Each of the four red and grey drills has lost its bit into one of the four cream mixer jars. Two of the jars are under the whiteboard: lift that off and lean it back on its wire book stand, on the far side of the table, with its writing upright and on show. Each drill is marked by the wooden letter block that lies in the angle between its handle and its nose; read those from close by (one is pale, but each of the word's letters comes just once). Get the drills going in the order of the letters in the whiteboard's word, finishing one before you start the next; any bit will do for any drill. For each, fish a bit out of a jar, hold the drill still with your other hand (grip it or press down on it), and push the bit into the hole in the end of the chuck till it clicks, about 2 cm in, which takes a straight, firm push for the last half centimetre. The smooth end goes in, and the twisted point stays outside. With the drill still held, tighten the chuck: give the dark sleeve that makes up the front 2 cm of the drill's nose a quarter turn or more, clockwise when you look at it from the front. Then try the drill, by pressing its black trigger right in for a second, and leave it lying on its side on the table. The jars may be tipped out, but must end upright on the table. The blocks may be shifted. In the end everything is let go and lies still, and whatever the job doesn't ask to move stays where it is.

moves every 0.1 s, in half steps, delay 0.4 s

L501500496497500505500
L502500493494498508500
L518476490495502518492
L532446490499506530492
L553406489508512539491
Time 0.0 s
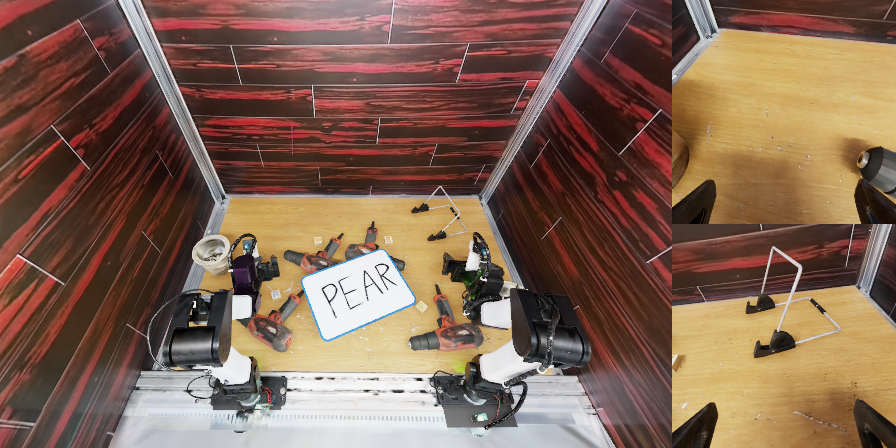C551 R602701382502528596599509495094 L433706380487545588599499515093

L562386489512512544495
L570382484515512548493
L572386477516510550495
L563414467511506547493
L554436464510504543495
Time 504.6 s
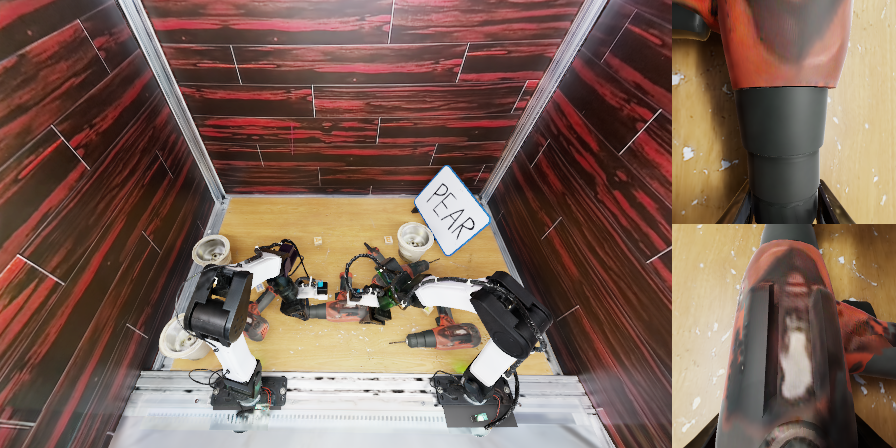C551 R518719338434575499497498600069 L476718336543588480501478402039

L501494529559492502490
L503492528559492502490
L500490527559490502490
L498490521557490501490
L498490520554490499490
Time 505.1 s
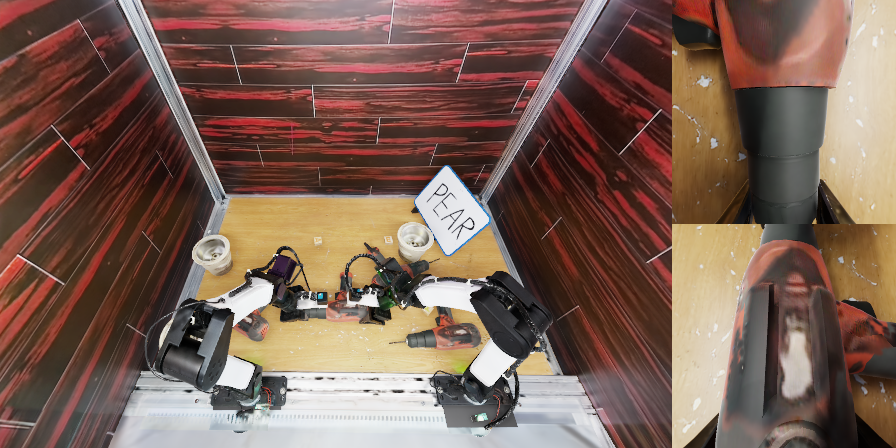C551 R517719338434575500498498600069 L476719337542590511503510401039

L500494513542492499490
L500496506529496499490
L500500500521498500490
L500500500515498500490
L500500500510498499490
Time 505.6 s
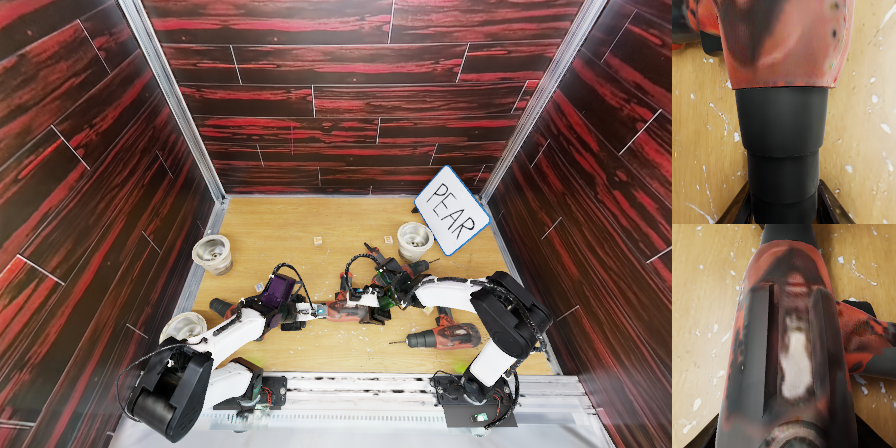C551 R517719338434575500498499600069 L476719338540583539504541409039

L499500498508496498490
L498500501506496498490
L498500501506496498490
hold
hold
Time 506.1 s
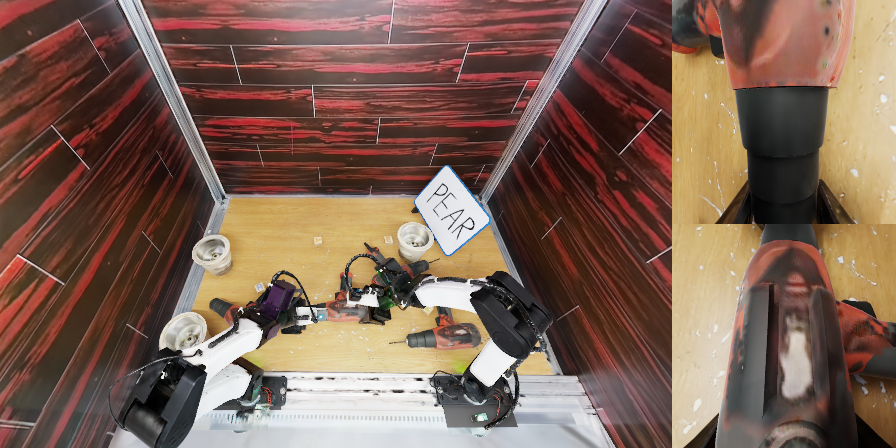C551 R517719338434575499498499600069 L476719338540579546505549413039

hold
hold
hold
hold
hold
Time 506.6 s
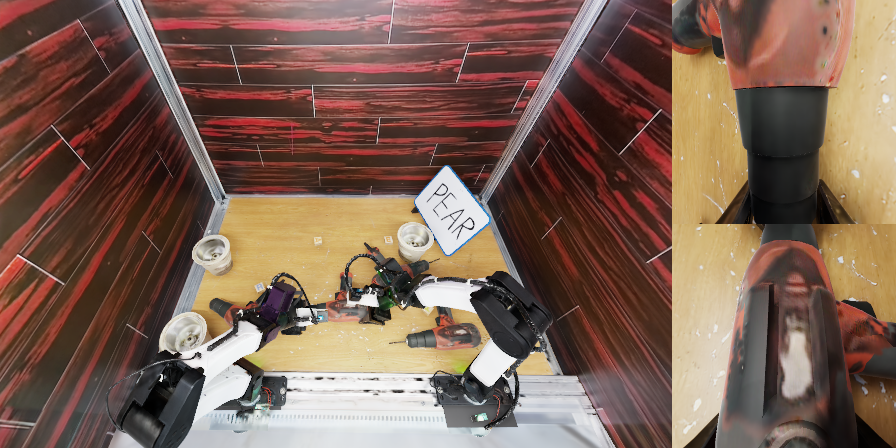C551 R517719338434575500498499600069 L476719338539578549505551414039

L501498497497500499521
L502496499496502501521
L502496499498504501516
L503496501499506503500
L499500492495506504500
L495502483491508505500
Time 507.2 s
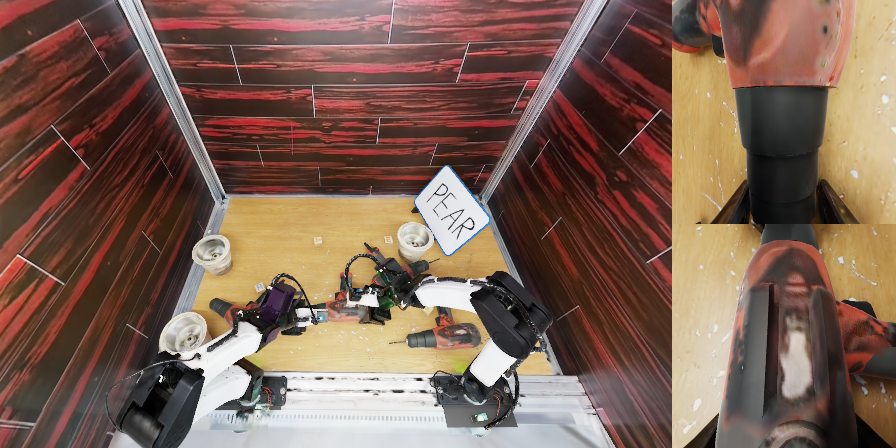C551 R517719338434575500498499600069 L476719338539578549506551414051

L486490469490508507500
L478478459488508508500
L474454458492508507500
R500500500 L476436464495508504500
R501498508500508500490 L483420478498506501500
R499498515502516499490 L490410495502502499500
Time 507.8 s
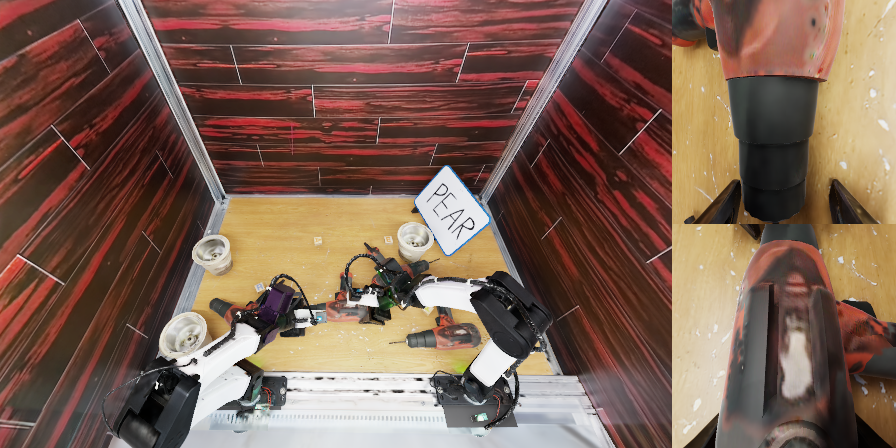C551 R517719338434575499498499600069 L474718335538580547507548413059

R499498515502514499490 L496432501
R495496525507526502490 L499446515499496498500
R496492533509538503490 L496454528494488495500
R492486540512546505490 L496454541494480494500
R489478545514550506490 L499450549497478490500
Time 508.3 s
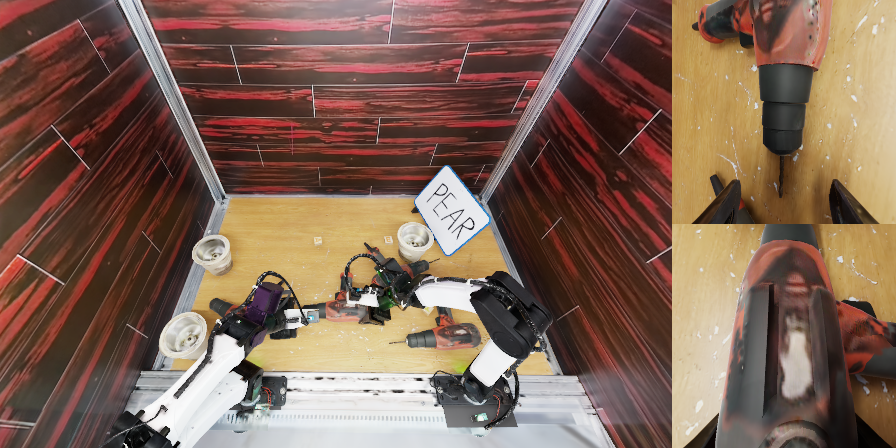C551 R517719338434575499499500600069 L470707331537579548510548413059

R485472551518550509490 L498458547497478490500
R480464555521548512490 L496460547496476493500
R474458557524546515490 L496458552496476493500
R468452556524542517490 L494456554498474492500
R463448556523538520490 L492458555498472492500
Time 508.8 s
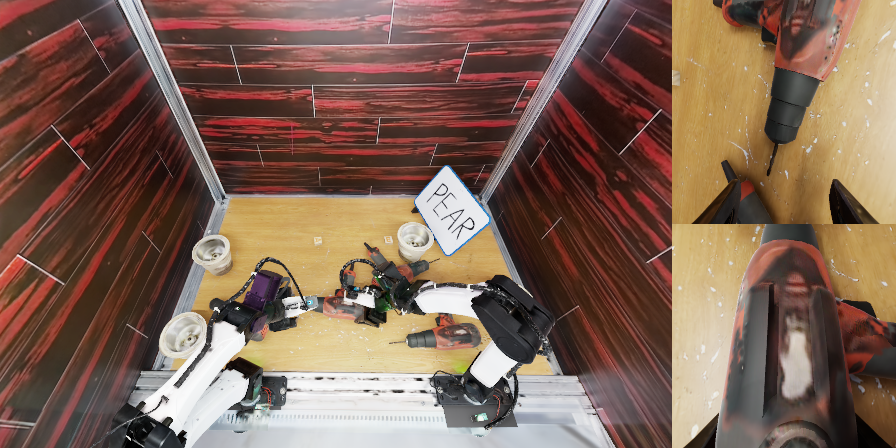C551 R515719339435575510515500599069 L469700335533582546522541411059

R457444558524534522490 L492462553496472493500
R450442562522532522490 L490460556494470494500
R445442566522532522490 L488460561494468494500
R443442573523530520490 L488460561494468494500
R447444576523526520490 L488462561494468494500
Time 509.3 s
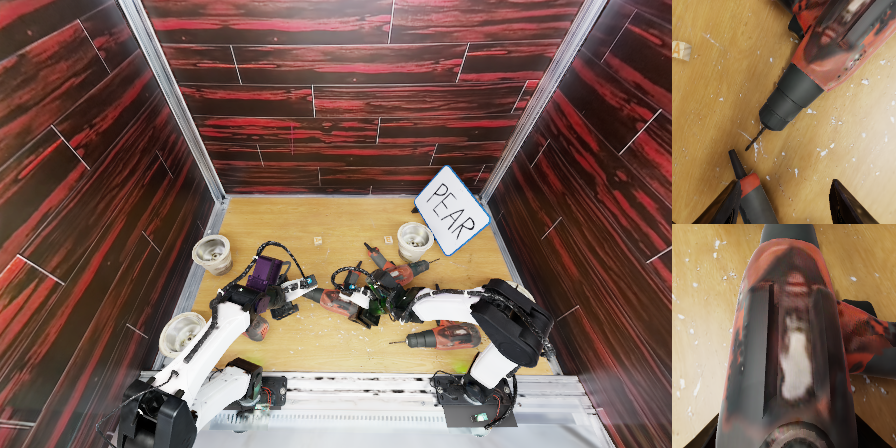C551 R512719341439576525536498593069 L467697342529585545541532414059

R452446578523522518490 L487464557494470494500
R455446577522518516490 L487466557494470494500
R461448575522514516490 L487468552494472495500
R467450574521512514490 L489468550496474495500
R474452576521510512490 L490470547497476497500
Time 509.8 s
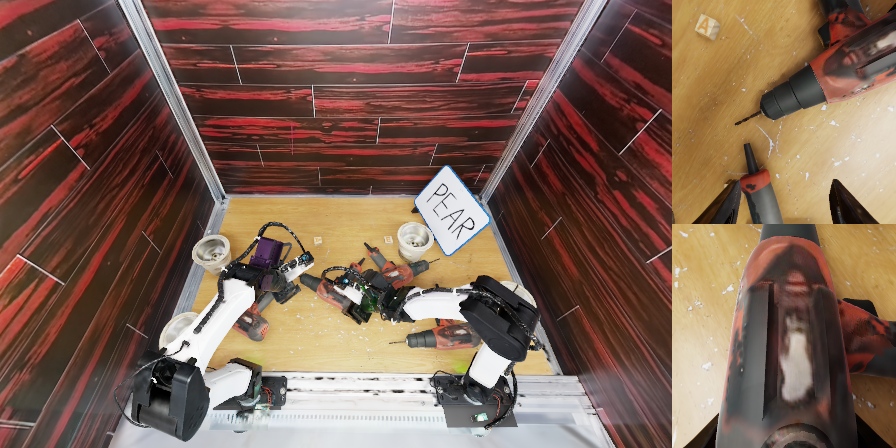C551 R508720346444575535550497587069 L466692351523588543560522423059

R477454581520508510490 L488472548497478497500
R500500500500500500490 L500500500500500500500
R500500500500500500490 L500500500500500500500
R505500488
R508500493 L502486514506504500500
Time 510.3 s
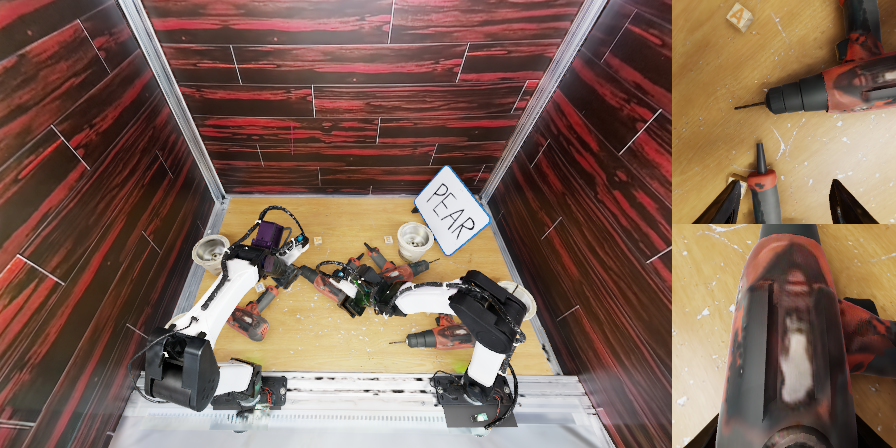C551 R505720351447575538554496584069 L464689359519590540575514435059

R506500494 L505484515507506502500
R501500497 L505484515507506502500
R500500500 L505484515507506502500
L503484516507506502500
L503484516507506502500
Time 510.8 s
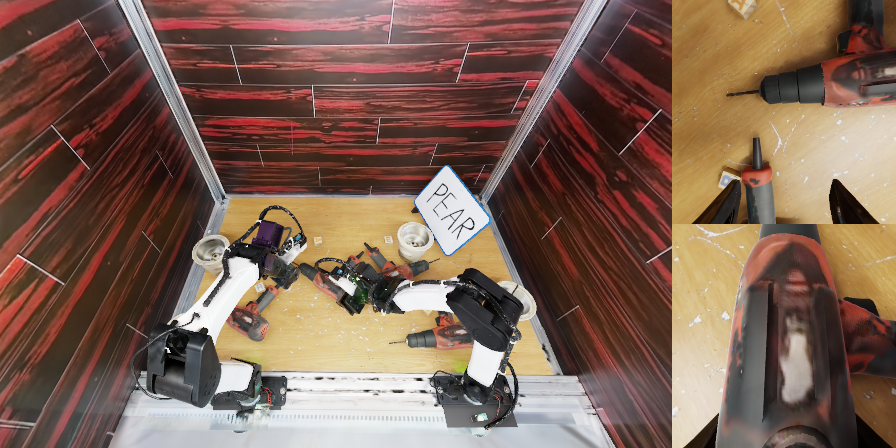C551 R505720353447576539555496583069 L463691358517591538578511438059

L502488514507506502500
L501496508505506503500
L499500504
L499500504
hold
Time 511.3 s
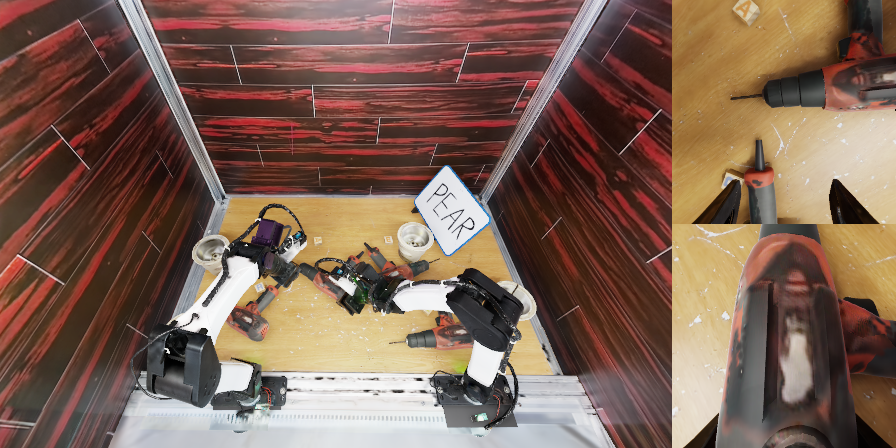C551 R505720353447576539555496583069 L463689359518590540578512439059

hold
hold
L499500498
hold
hold
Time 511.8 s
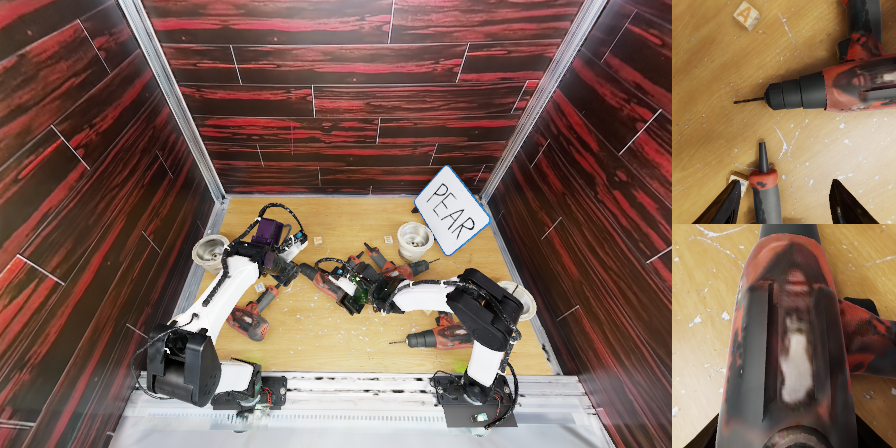C551 R505720353447576539555496583069 L463689360518590540576513437059

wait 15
R499498503
R497496505503500501490
R493488517508500504490
R486480530510500505490
R480470544515502508490
R474460557518502511490
R472450570523504514490
R469440581528506516490
R471438587528504514490
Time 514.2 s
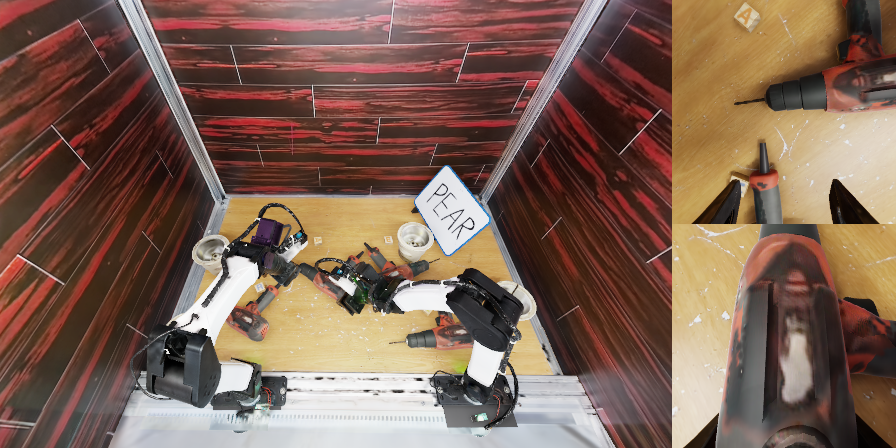C551 R505720353447575539555495584069 L463689360518590541576514437059

R471436593530504514490
R474438603529502512490
R478442603526500510490
R483446606526498509490
R491450604523498505490
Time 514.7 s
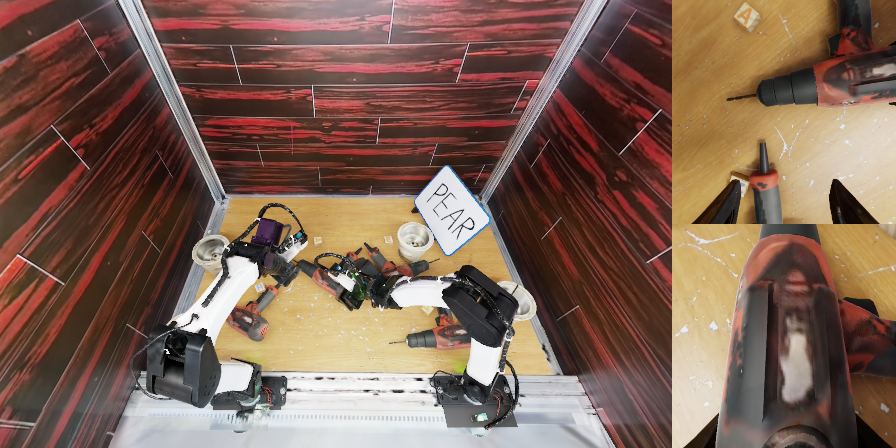C551 R504720358447575539554494584069 L463689360518590541576514437059

R496454598522494503490
R501458594521492502490
R506462591519488500490
R510466589518486498490
R514468590518484498490
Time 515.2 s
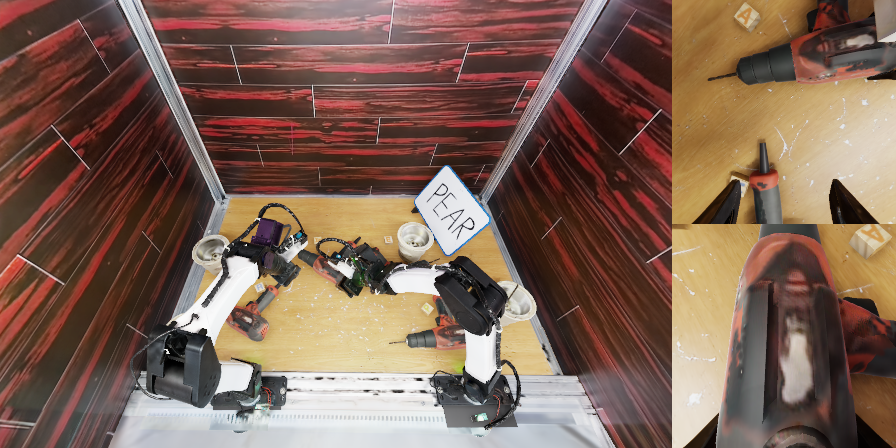C551 R504720370447575540552491585069 L463689360518590541576514437059

R518470591518484498490
R522472588518482496490
R524474587518480496490
R523476585516476497490
R522480583514474498490
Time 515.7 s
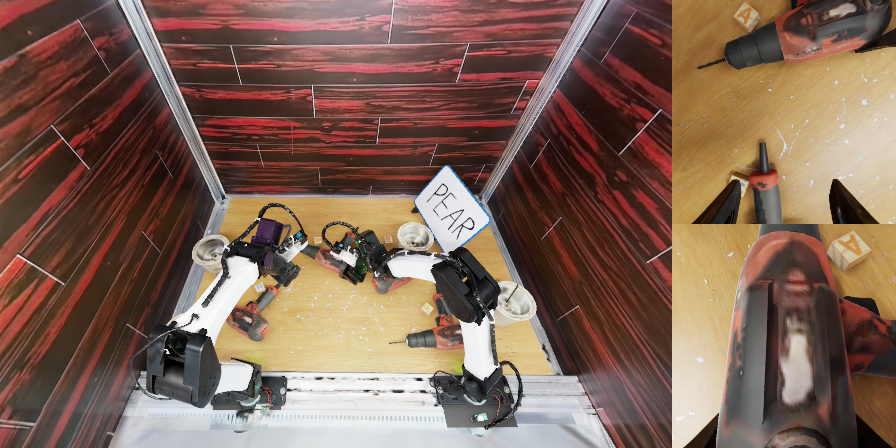C551 R506720379445575536545490589069 L463689360518590541576514437059

R518478582515478500490
R515476581515484500490
R512476563515490501490
R507476548517496501490
R498482521511496501490
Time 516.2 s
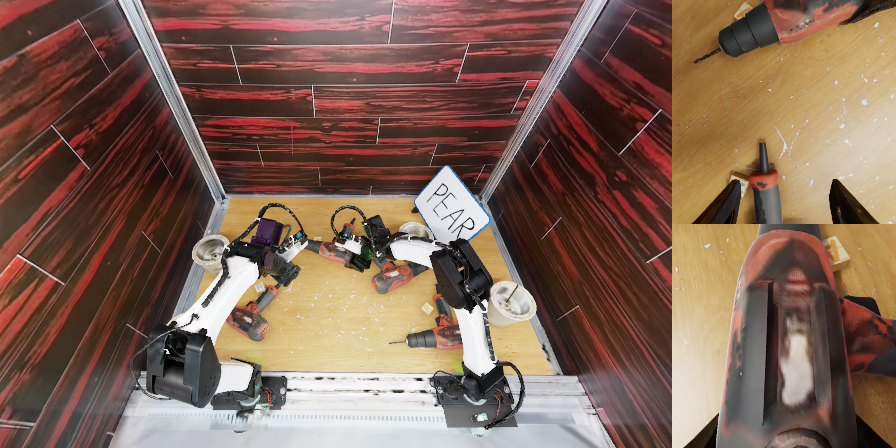C551 R510720390441576526530490595069 L463689360518590541576514437059

R494486508505494503490
R489488499501492504490
R487490492499490504490
R485494486497490503490
R486494481495488504490
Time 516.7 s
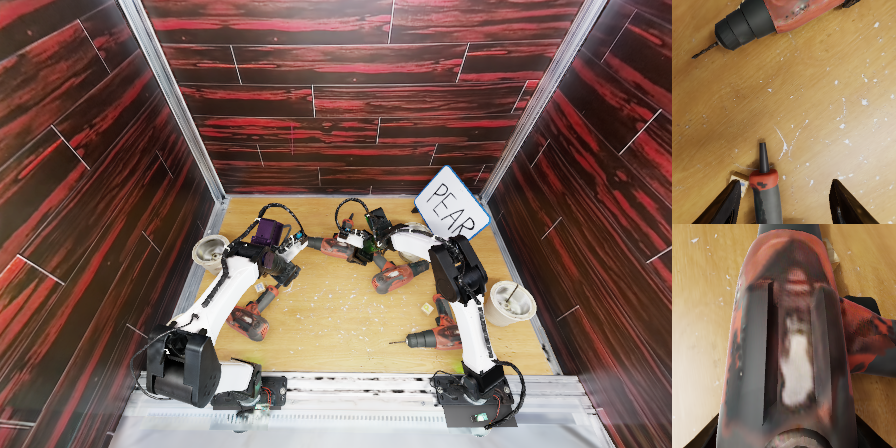C551 R511720395439576523525490596069 L463689360518590541576514437059

R487496479493488504490
R486498475491486505490
R484500469489486506490
R483500468489484504490
R483500468489486504490
R483500468489486504490
R484500469489486506490
R484500469489486506490
R484500469489486506490
R485500471491488505490
R484500476491490505490
R486500481493492504490
R487500485495494504490
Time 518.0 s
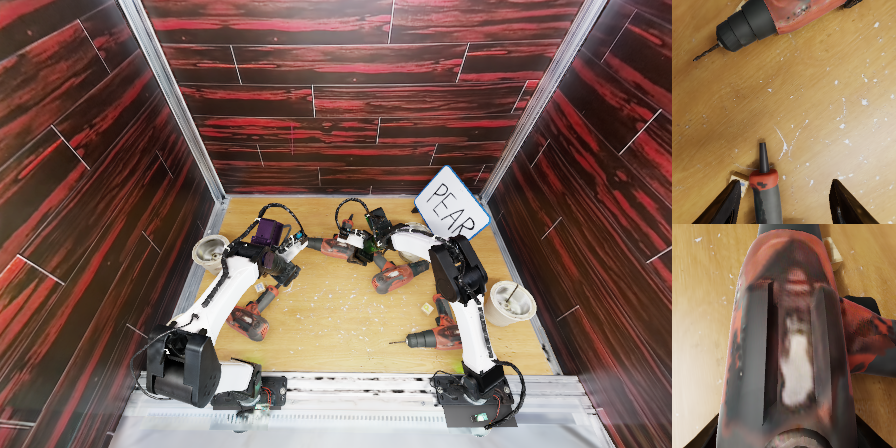C551 R511720394439576522523491597069 L463689360518590541576514437059

R487500492497496505490
R489500497
R489500497
R491500497
R491500499
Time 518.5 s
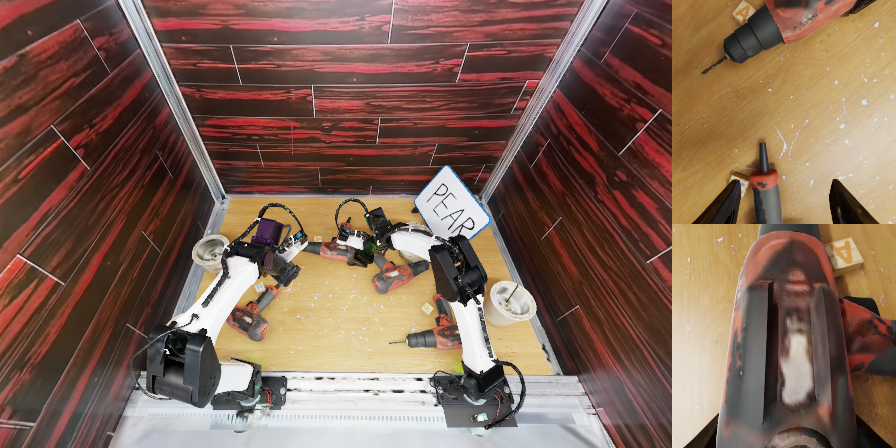C551 R511720391438577516519495598069 L463689360518590541576514437059

R491500499
R491500499
R494500500
R496500501
hold
R502500506
R502500506
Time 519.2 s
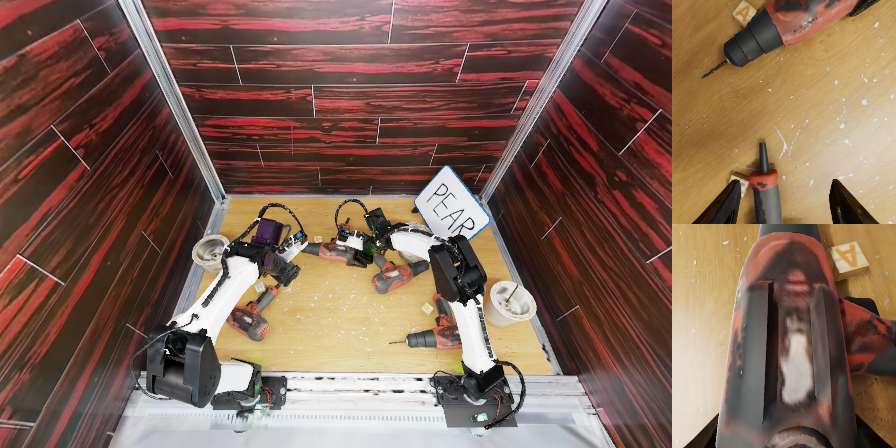C551 R510720390437576515518496598069 L463689360518590541576514437059

R502500506
R502500506
R504500505
R504500505
R504500505
R501500504502500499518
R500498500500500500518
R500498500500500500517
R513498506501504496500
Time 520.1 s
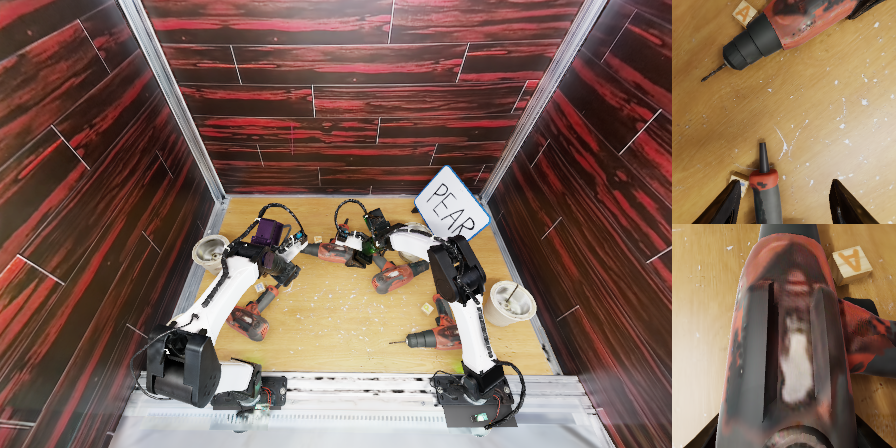C551 R509720390436575514518497598069 L463689360518590541576514437059

R524498509500506494500
R527496506499506492500
R540482502498504492500
R553468496497504490500
R569448493495506491500
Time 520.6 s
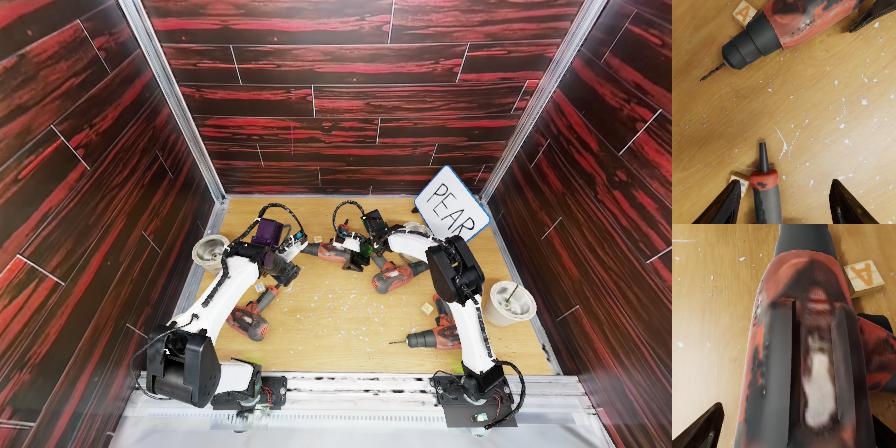C551 R506720388433573512515497599086 L463689360518590541576514437059

R580426487494506489500
R585402492494512489494 L503500503497498499500
R586388500496518489494 L504500505496494499500
R575404504498518488500 L504500507496494499500
R580414502498524486494 L508500518495492497500
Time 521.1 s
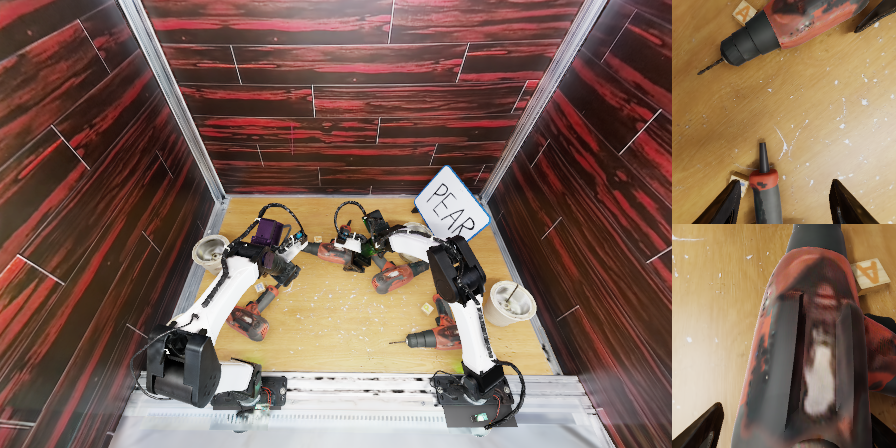C551 R508719386433573509513500599086 L463689360518590541576514437059

R591416502496532487494 L514498529495490497500
R604412505495538485500 L517496534495488497500
R618416500495544483494 L520496538495486497500
R623430497494548481494 L519496540495486497500
R623446490491548480500 L520498542496484499500
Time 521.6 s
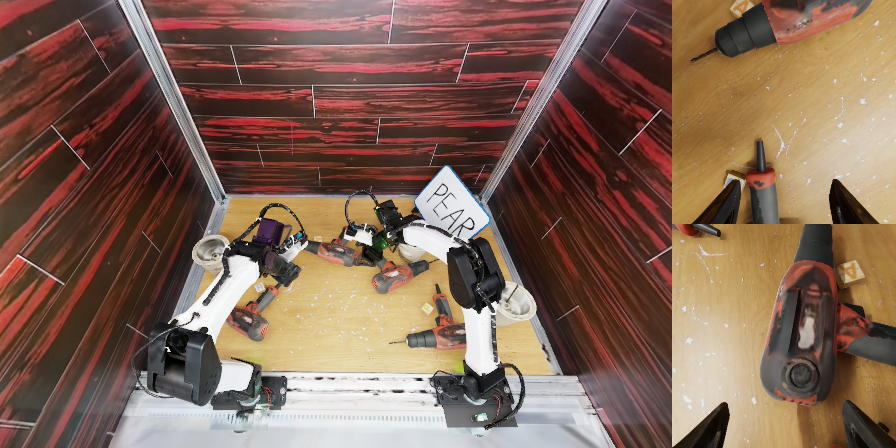C551 R516706384434575509518504598077 L464689360518590539577512438059

R626454487489550478494 L520500542494484500505
R629456488489550478494 L522500543493484498505
R620462487491548478500 L519500540493484498500
R623464484491550478495 L519502540493484498500
R625468477489552478495 L521504539494484500500
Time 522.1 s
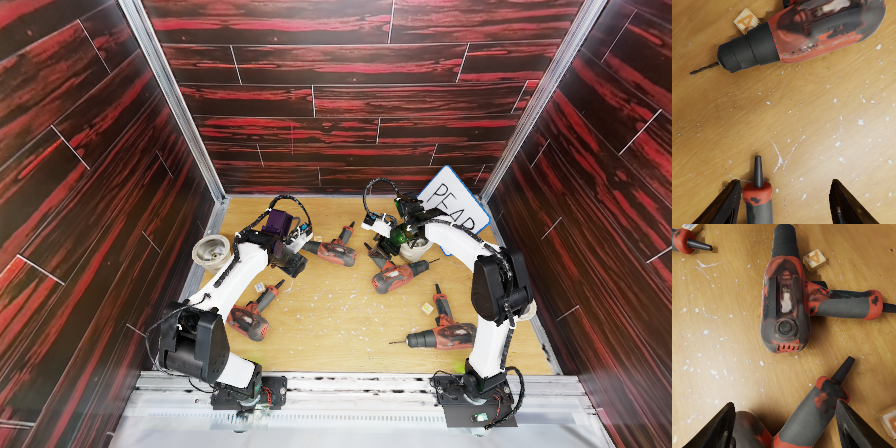C551 R530693382438576517536509593068 L468689366517591537581508442060

R617472479491548480500 L518504536494486500500
R622474476491550480494 L518504538494484500500
R623476471491550480494 L519504540494484500500
R615478472491546480500 L518504538494484500500
R618478469491548480494 L520508538494484500500
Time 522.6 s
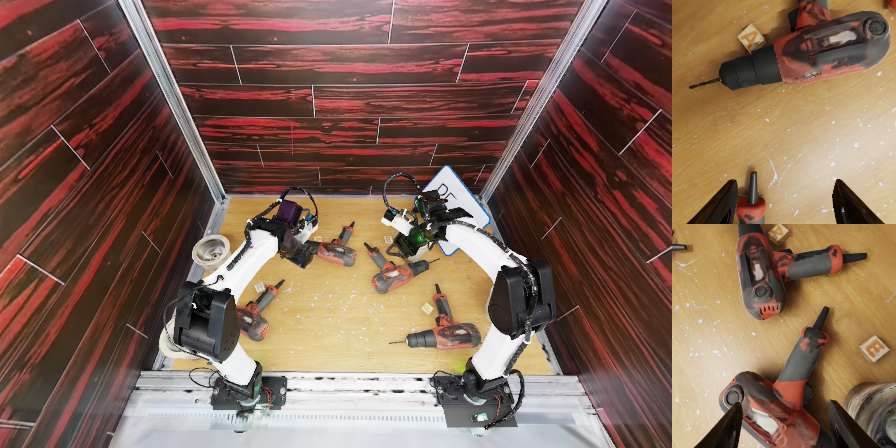C551 R545688379446580524557514581060 L473689373516592535585505447063

R620480462491550480494 L520510536491484499500
R614486462491548480500 L519508534494486500500
R616484457493550479495 L520510536494484500505
R616484455493550479495 L522510535492484501505
R609488455492546482500 L519510534494486500500
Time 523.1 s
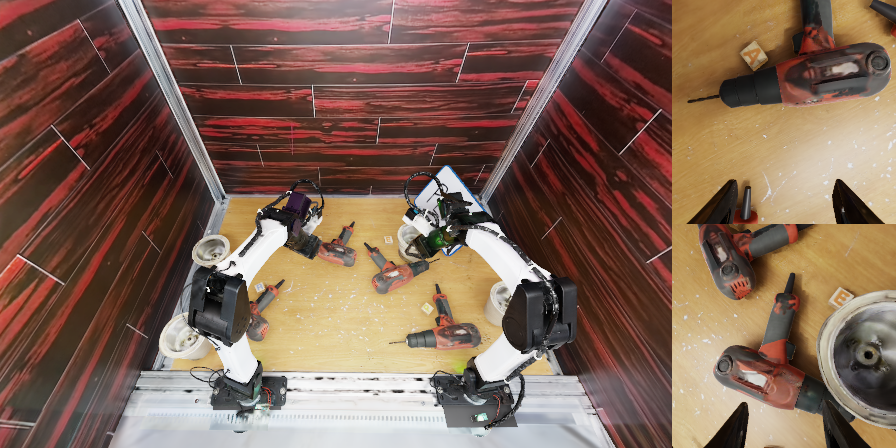C551 R559686375454583530574517565050 L477689379515593533588502453063

R613486452492548482494 L517514534492484501500
R613490447491550480494 L519516532492484501500
R605490448491546480500 L516514531492486501500
R608490443491548480494 L519516532494486500500
R611490439491550480495 L519518532492484501500
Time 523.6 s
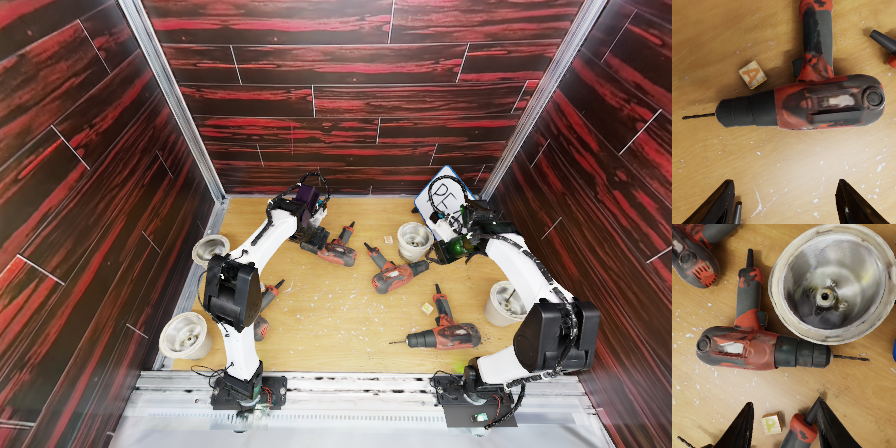C551 R574685369464586536587518545043 L481689386515594531591500459068

R601494443491546480500 L518518530494486500500
R603492440491548480495 L520522529494486500500
R606494437490550480495 L520524529492484501500
R596494440490546480500 L517522528492486502500
R601496436490548480494 L518524530494486502505
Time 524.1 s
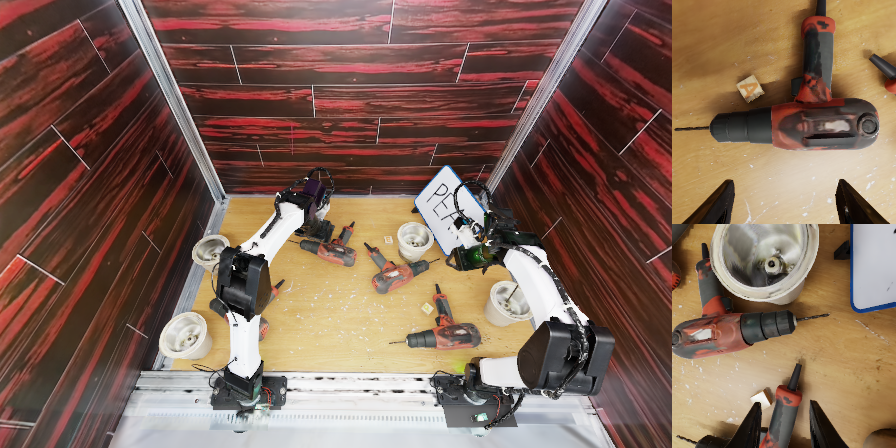C551 R588685363475588540596517523033 L485690392514594530594497465068

R602498432490550480494 L519530527492484501505
R591498435490544480500 L514526525494486502500
R596498434489548478495 L517534528494486502500
R598500433489548478495 L519540526492486502500
R589502436490544480500 L517536526494486502500
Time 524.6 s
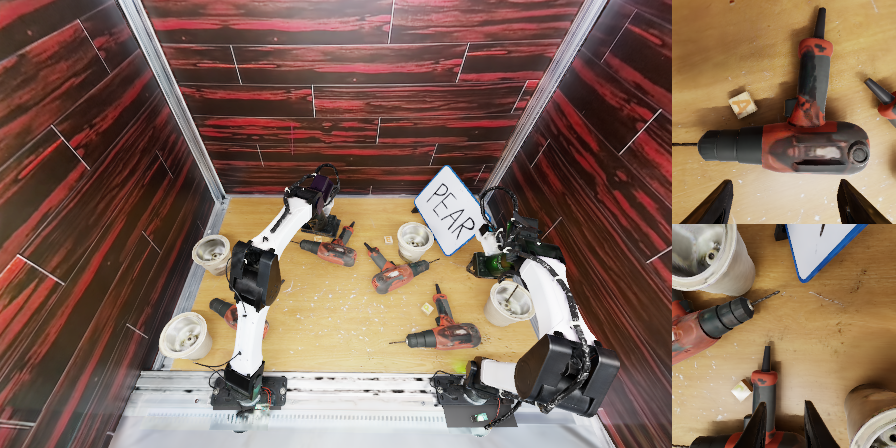C551 R601685356486590542599516500025 L490692397514595529596495471071

R587504439490544480500 L516542522494488502500
R577504446490538482500 L511544515493488504500
R574504449490536482500 L512542517495490504500
R571502454492534482500 L512540517495490504500
R561498460492528482500 L506536513497492503500
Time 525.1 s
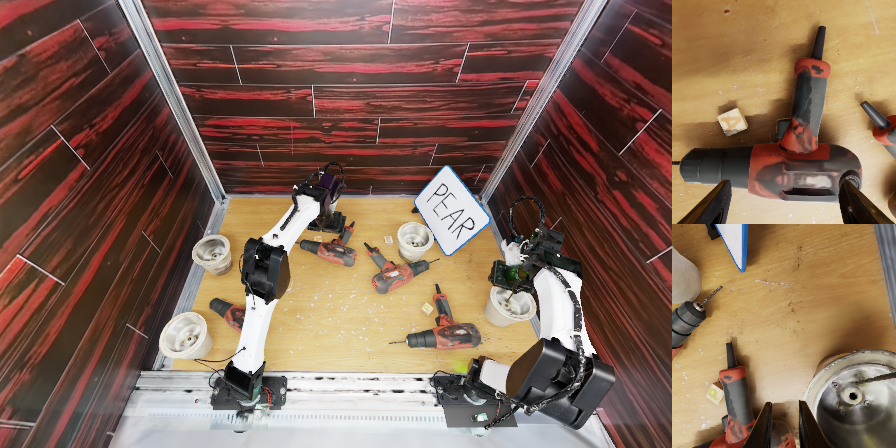C551 R614687349498591541596513476019 L494695402514595528597493477072

R552498460492524482500 L504534511497492503500
R549498461490522482500 L504532511497494503500
R546500460491522484500 L504534511497494505500
R545500458491522484500 L506536513497496505500
R545502458489522485500 L506534511497496505500
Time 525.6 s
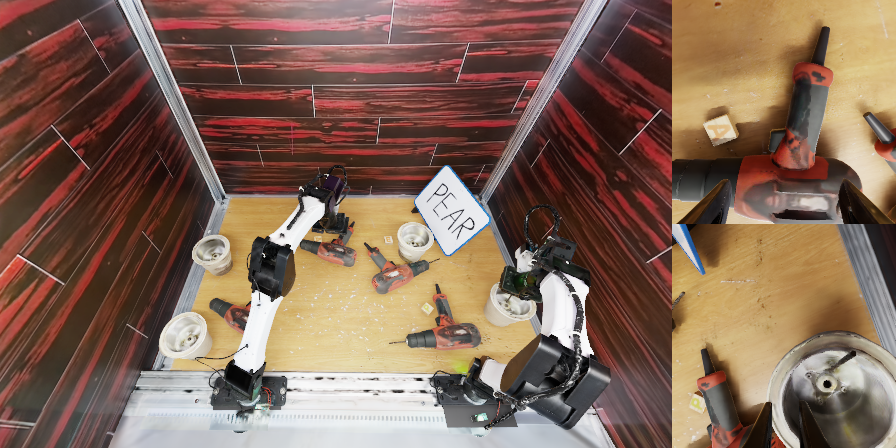C551 R621690345504592539592511463019 L496699404513596527598492481072

R544500459489522485500 L506532513
R540496462489520485500 L504528511
R537496465491518484500 L501524510
R533494466491514484500 L501522510
R533494466491514484500 L501520510
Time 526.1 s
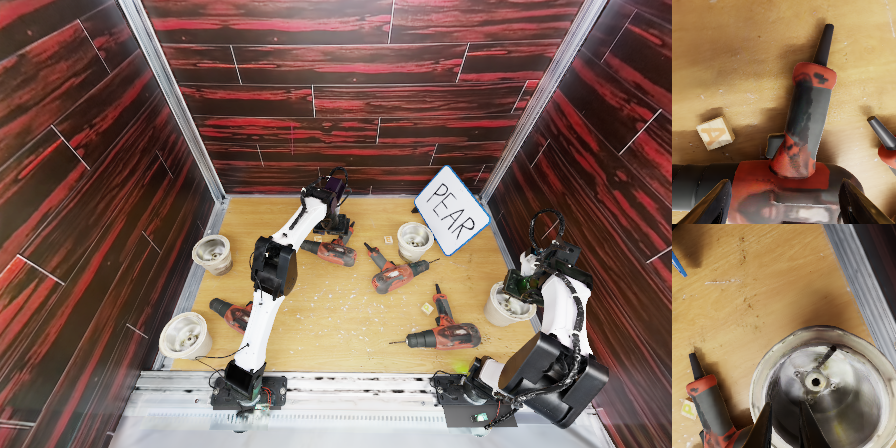C551 R624692344506592538590511458019 L497702405512596525598492482072

R533492466491514484500 L501520510
R532490469491514484500 L501520510
R526490471491512486500 L501518508
R518492477493508490500 L500512506
R511496482494506494500 L499502504
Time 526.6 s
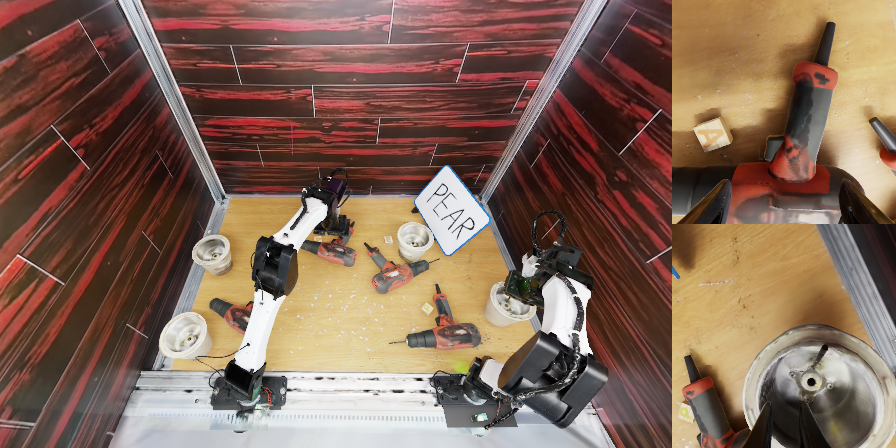C551 R625692343508593537589511455019 L498703405512596525598492483072

R507498489495502497500 L501496504
R503498495 L501494502
hold
R501496504
R500494506
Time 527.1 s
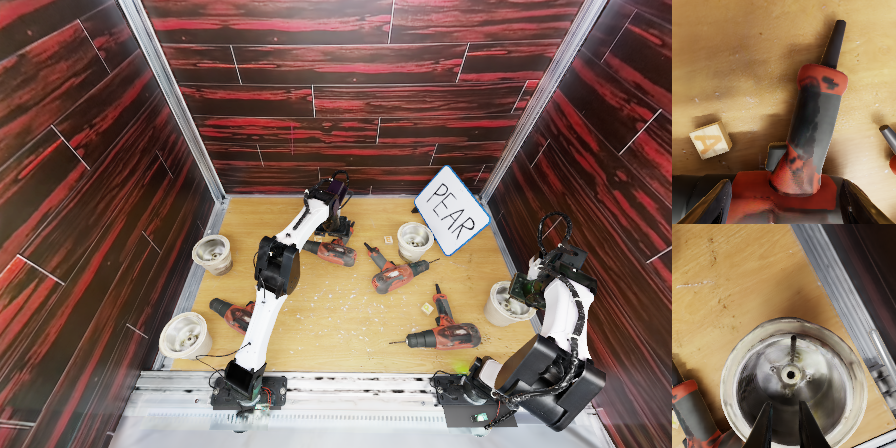C551 R629692339515593533587504450019 L498706406510596525599494484072

R500494506
R499496504
hold
hold
hold
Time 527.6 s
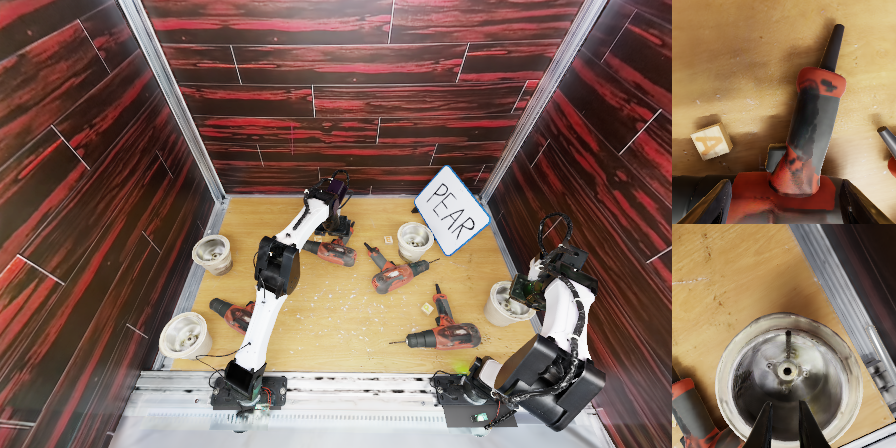C551 R629692339515594532586503450019 L498706406510596525599494484072

L502500499500506500500
L506502500502510499500
L513510502501520497500
L522518503504530499500
L523532501502528499500
L523548501500526500500
L517556501496518499500
L513560502494512500500
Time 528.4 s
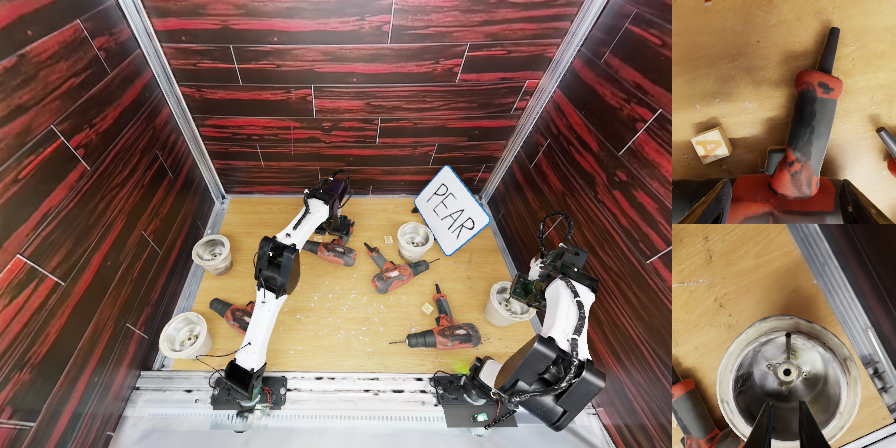C551 R629691339515593533586503450019 L498705407511596526598494481072

L506550500494508500500
L506544500496506501500
L506536500497506499500
L504534499497506499500
L505538496496506501500
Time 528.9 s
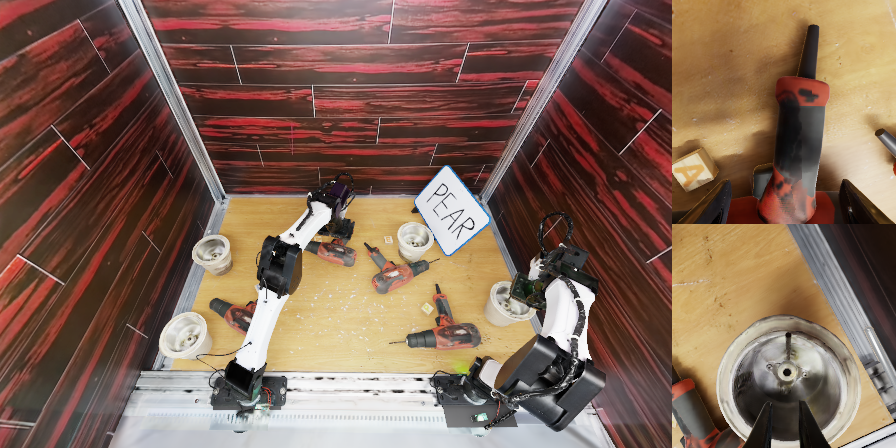C551 R629691339515593533587503450019 L501711408514596526596494471072

L505538496496504501500
L506540498494504502500
L503542497494504502500
L503542495492504502500
L501530497496504501500
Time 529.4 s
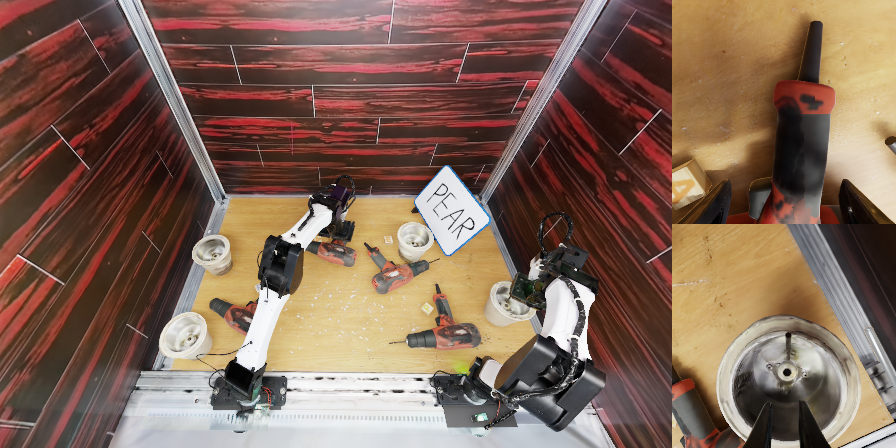C551 R629691339515593533587503450019 L502713409514595527595494470072

L501520497
L502516499
L501516497
L501516496496504501460
L500516494496504501460
